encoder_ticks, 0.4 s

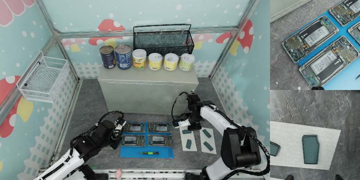R joints 7 94 63 -58 -1 -90, 285 -269 72, 2 1 -100, 99 11 2, 45. L joints -41 49 39 -39 -2 1, 203 142 156, 51 -41 -75, -63 -78 0, 0. Camera -91 35 908, 62 3 -78, 2 -100 -3
2130,3118,2770,1391,2037,1021,45,1582,2602,2494,1608,2028,2056,0

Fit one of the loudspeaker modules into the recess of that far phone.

2132,3122,2770,1379,2041,1018,46,1582,2602,2494,1608,2028,2056,0
